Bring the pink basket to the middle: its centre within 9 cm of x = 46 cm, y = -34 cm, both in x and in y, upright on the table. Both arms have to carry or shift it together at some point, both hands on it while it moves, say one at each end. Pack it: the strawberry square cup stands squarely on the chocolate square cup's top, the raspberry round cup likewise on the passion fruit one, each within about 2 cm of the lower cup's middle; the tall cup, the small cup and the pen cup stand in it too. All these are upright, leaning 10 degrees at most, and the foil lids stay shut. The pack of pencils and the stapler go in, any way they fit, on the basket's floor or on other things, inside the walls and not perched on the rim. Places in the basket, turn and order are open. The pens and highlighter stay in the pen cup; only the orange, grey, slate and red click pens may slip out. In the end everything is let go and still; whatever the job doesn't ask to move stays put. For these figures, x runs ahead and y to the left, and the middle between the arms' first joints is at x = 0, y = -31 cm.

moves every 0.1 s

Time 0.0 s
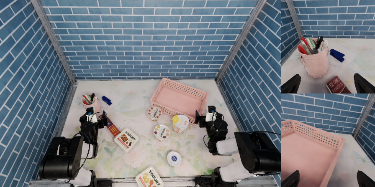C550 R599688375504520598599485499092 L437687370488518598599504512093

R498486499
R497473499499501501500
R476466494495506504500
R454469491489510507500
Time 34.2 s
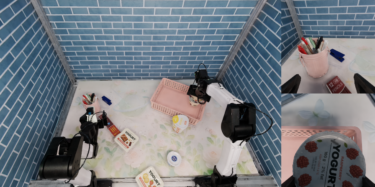C550 R596689405520588544590501457086 L437687370488518598599504512093

R500508503
R500508502
R500508501
R500507500
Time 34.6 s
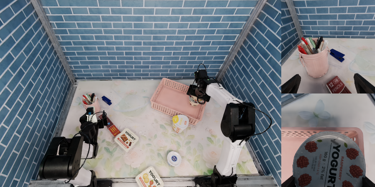C550 R596690406520587545590501457086 L437687370488518598599504512093

R500504499
hold
hold
hold
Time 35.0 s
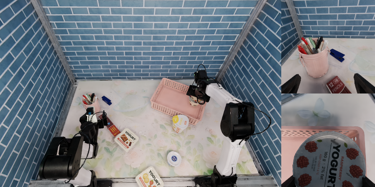C550 R596691406520588544590501457086 L437687370488518598599504512093

R500500500500500500514 L513500506498502500500
R500500500500500500507 L525500513496504500500
R498496494500500500505 L545499523493507501491
R495493487 L554498530490508501491
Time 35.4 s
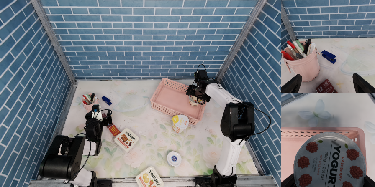C550 R595691406520587545590501457092 L444686373494520598600504505089

R494475485 L561502533487509502489
R494454486 L562511533483508502494
R506434482505501498470 L563517532481508503491
R518424477510501496470 L563519531480508504494
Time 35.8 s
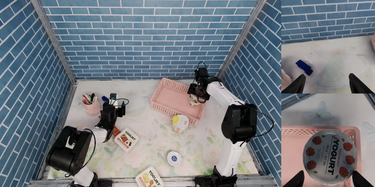C550 R594682404519587546591502458070 L470682388509529595599505489074

R530461466513501493469 L563517530480508504490
R538504462514501490484 L563516530481509504493
R537536468510501490492 L564517529481510504491
R528537487510500491500 L564518528481510505494
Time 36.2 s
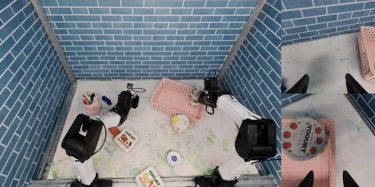C550 R603686389524582552590500457047 L492682401518541589597505477062

R515509507512499494500 L566518527480511505491
R508487513512499495500 L568518525480512505494
R506476514511500497500 L566518523480512505491
R506480507507500497500 L564520520480512505494
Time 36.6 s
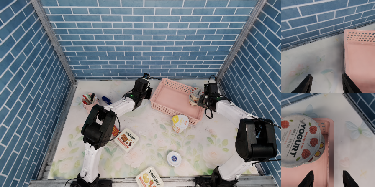C550 R605689391525577558591501459047 L515681414528552581594504465051

R506485503505501497500 L552522514481511505494
R506487501503501498500 L542523507482509505500
R506489500502501498500 L522525498485506505500
R504494499 L509523492488503504500
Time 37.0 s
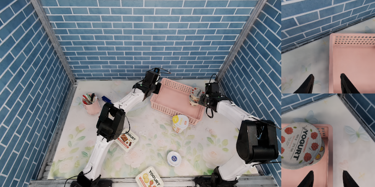C550 R606686392527575561591501458047 L528682420533560573590502457047

R502497500 L501521489491502503500
L501515493494501502500
L502512495496501501500
L502511496496501501500
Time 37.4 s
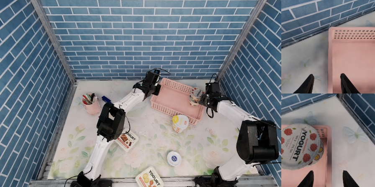C550 R606685392528574561591501458047 L527685418533564570590502456047

L502509497497500501500
L502507498
R500502499 L502503499
R500502499 L502498501
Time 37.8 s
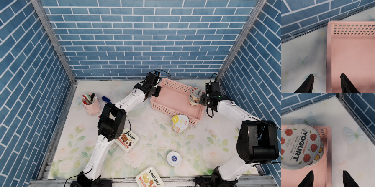C550 R606685392528575561591501458047 L528688417532567567590501456047

L501495502
L500495502
L499498501
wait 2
R500512500 L501510502
R501521500 L502519502500501500500
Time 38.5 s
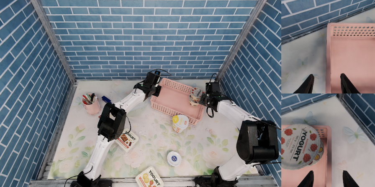C550 R606685392528575561591500458047 L528687417532566568590501456047

R501528499 L503525503
R501532498 L503530502
R500530500 L502529501
R500525501500501500500 L502523500
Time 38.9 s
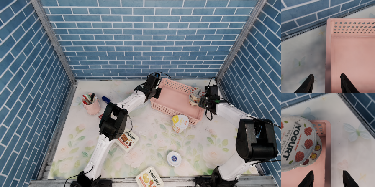C550 R607691391528575560591500458047 L529693418532566568590501456047

R500521501 L502517500
R500520501 L501515500
R500520500 L501516499
R500521499 L500519499
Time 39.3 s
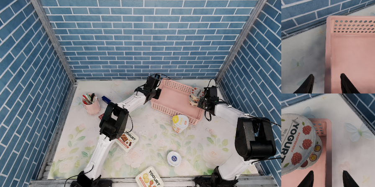C550 R607694392528574561591501458047 L529696419533565568590501456047

R500522498 L500519499
R500519498 L500516499
R500516498 L500513498
R500514498 L500510498
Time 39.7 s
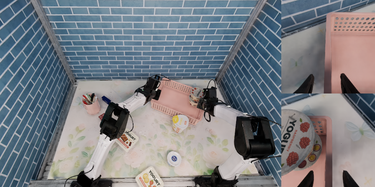C550 R607696392528574562591501458047 L529698419533565568590501456047

R500513497 L500510498
R500512497 L500510498
R500507498 L500510497
L500509498
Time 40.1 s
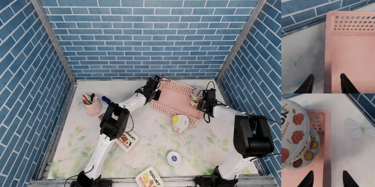C550 R607699391528575560591500457047 L529699419533565568590501456047

L500506498
L500502500
hold
hold
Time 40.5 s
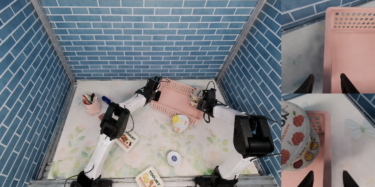C550 R607699392529574561590500457047 L529700418533566568590501456047

hold
R500501499500499500460 L500499500501501500460
R500501499500499500460 L500499500501501500460
R499500500500499500474 L500499500501501500474
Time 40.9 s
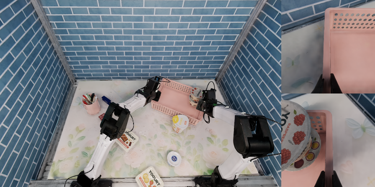C550 R606699392528574561590501457011 L530700418534566567589500455011

R501500499499500500489 L499499500500500500490
R501500499499500500490 L499499500500500501490
R501500499499500500490 L499499500501500501490
R497497505499495500490 L491497494500496501490
R493495510499491499490 L484495488500492501490
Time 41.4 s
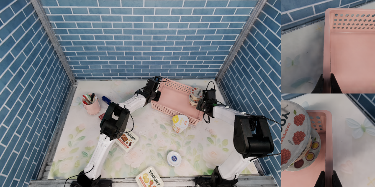C550 R606699392527574561591502458011 L529700418534565568590499456011

R488492517499486499490 L475492481500487501490
R484489523499482499490 L469490476500483502490
R481488526500480499490 L467489474499481503490
R480487527501479498490 L468489473499480503490
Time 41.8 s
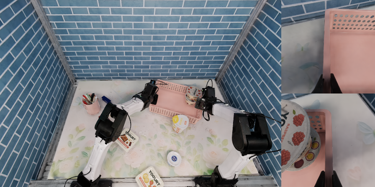C550 R602699396518576563595502470011 L522700411525565572595497469011

R479488528502478498490 L469489472500480503490
R477488530502478498490 L469490471500479503490
R475488530503477498490 L470489470500479503490
R474488529503477498490 L471489469500479504490
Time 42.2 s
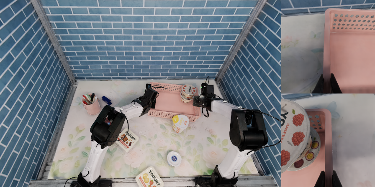C550 R597699402507577564599502487011 L516700402512565575599497487011

R473488527503477498490 L472490467500479504490
R471488527503477498490 L472489467500479504490
R468488526504477499490 L473489466500479504490
R466488525504477499490 L473489465500478504490
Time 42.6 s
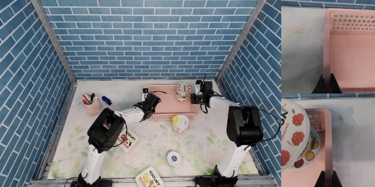C550 R591699408495577564600502505011 L511700393499565576600497505011

R464488524504476499490 L474489463499478504490
R461488524504476499490 L474489463499478505490
R458488522504476499490 L474489462499478505490
R456488521505476500490 L475489461499478505490
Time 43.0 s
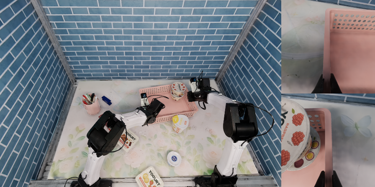C550 R584699413484577561597502522011 L508700384485566574597496523011

R454488519505475500490 L475489459499477505490
R452488518505475500490 L476489459499477505490
R451488516505475500490 L478488459499478505490
R451488514505476500490 L480488460499478505490
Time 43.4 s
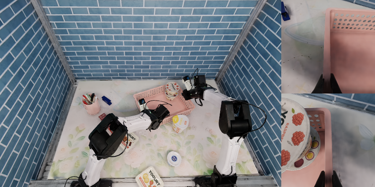C550 R575699417473578557591502540011 L506700374471566569591496542011

R450489513505476500490 L482489460499478505490
R450490512505476501490 L484491462499478505490
R449493511506476501490 L486495462499478505490
R448495509506476501490 L486497462499478505490
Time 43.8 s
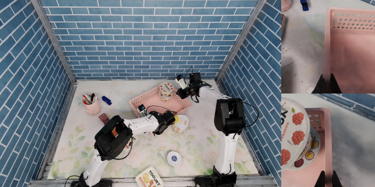C550 R567699419464578552584502555011 L505700365461567563583496556011

R449497506505477502490 L486498464499480505490
R450499504504479502490 L486499466498481505490
R460499502504484502490 L486499474498486505490
R470499501503488502490 L487499482497491505490
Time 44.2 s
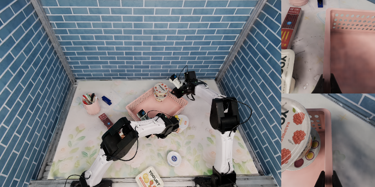C550 R557699420456576547574501567011 L505700358451566557573495568011

R477499500503492502490 L488498487497494505490
R481499501502493501490 L489498490496495505490
R482500501502493501490 L489499491496496505491
R483499501502494501490 L489498492496496505491
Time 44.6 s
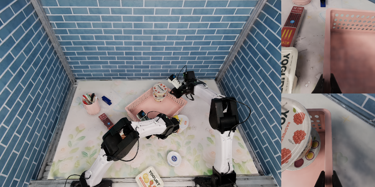C550 R555699420454576546572501570011 L505700356449566556571495571011

R485499500502495501490 L489498493496497505491
R488499499502496501490 L490498494496498505491
R490500500502497501490 L491498495497499505491
R492500500501498501490 L492498496497500505491
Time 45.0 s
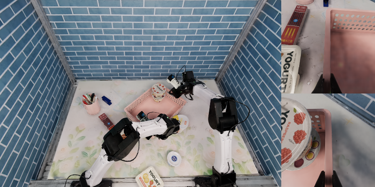C550 R553699420453576545570500571011 L505700355448566554569495572011

R494500500 L493498497497501505491
R495500501 L494498498497501505491
R496499501 L494499499497502505491
R497500501 L494499499497502504491
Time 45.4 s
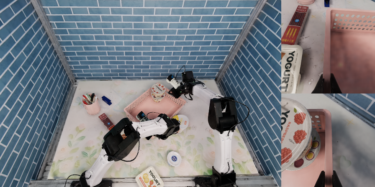C550 R552699420453575545569500572011 L504700354447566554568496573011

R497499501 L495499499497502504491
R497500501 L495499499497502504491
R497499501 L495499499497502504491
R498500500 L496499499498502504490
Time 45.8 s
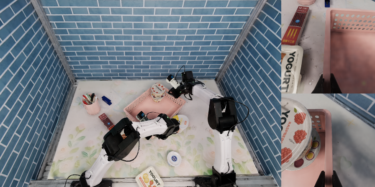C550 R552699420452575545569500572011 L504700354447566553568496573011

L496500499498502503490
L497500499498502503490
L497500499498502503490
L498500498499501502490
